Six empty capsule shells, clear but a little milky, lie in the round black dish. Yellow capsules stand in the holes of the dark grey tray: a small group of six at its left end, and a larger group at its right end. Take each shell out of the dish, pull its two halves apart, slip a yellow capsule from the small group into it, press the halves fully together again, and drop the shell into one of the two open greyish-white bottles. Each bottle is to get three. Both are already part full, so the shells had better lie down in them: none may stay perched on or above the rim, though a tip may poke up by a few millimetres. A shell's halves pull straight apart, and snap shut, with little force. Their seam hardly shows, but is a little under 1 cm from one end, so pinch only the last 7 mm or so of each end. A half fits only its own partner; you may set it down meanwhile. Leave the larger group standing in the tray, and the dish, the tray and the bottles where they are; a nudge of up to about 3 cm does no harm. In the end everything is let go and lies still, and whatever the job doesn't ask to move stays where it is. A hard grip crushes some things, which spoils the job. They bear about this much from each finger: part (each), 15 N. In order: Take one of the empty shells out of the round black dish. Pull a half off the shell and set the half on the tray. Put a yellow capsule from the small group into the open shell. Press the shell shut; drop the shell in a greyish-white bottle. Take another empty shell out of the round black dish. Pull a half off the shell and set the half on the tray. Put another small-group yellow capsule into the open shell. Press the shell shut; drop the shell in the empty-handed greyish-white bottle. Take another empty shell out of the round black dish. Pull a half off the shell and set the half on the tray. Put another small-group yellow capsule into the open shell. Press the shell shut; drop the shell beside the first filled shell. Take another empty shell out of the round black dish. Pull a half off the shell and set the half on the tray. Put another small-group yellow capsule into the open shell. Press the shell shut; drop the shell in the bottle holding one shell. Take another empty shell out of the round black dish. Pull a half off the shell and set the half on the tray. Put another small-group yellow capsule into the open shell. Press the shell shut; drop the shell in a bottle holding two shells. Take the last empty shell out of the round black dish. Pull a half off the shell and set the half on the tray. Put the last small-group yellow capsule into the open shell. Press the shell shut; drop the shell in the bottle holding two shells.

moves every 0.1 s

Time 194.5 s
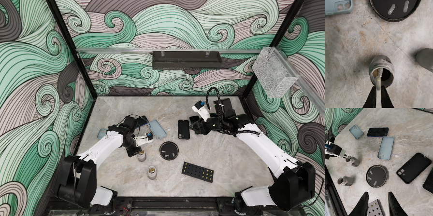C549 R536668363433566533565532569029 L468704347523596512542501409010

L500501498
hold
hold
hold
L500500501500500499506
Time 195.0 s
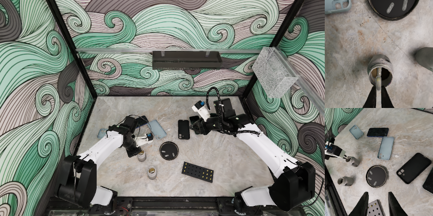C549 R536668363433566533565532569029 L468704346523597512542501409010

L500500501500500499506
hold
hold
hold
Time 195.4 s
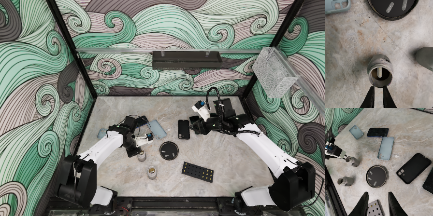C549 R536668363433566533565532569029 L468704346523597511541501409015

hold
L502493501503500498500
L502486502506500497500
L516483503506501498500
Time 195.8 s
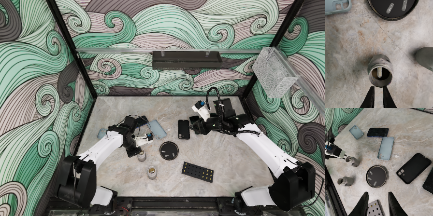C549 R536668363433566533565532569029 L468703346524596513541502409015

L529482503505503498500
L541488504503503498500
L543496505501501499500
L530502505
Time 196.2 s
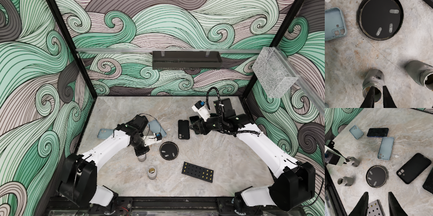C549 R536668363433566533565532569029 L481701346527596512534503406015

L530506507501497501500
L533505510502498500500
L530504511503498500500
L533506511503499500500
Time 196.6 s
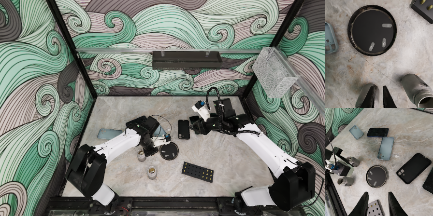C549 R536668363433566533565532569029 L490704346526596510531502405015

L534508511503498500500
L530506510503498500500
L530511510503499499500
L527512510503499499500
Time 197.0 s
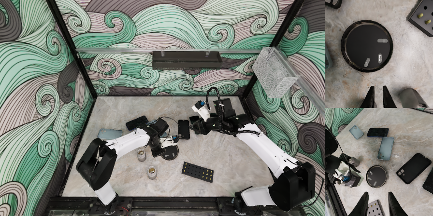C549 R536668363433566533565532569029 L500708347525596509529501404015

L527513511503499499500
L519508509503498499500
L512508509504498499500
L507509509504499499500
